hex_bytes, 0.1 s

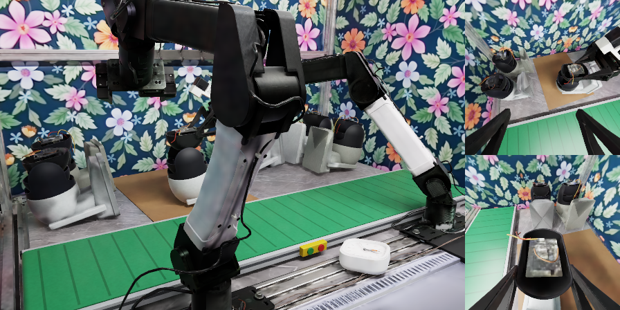R -94 212 985, -80 50 -33, -37 2 93, 73. L -197 98 786, -23 58 78, 96 0 28, 96. Camera 411, 0 27 96, 100 -1 0

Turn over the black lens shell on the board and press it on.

8008008008008008004E1800800800800800800015
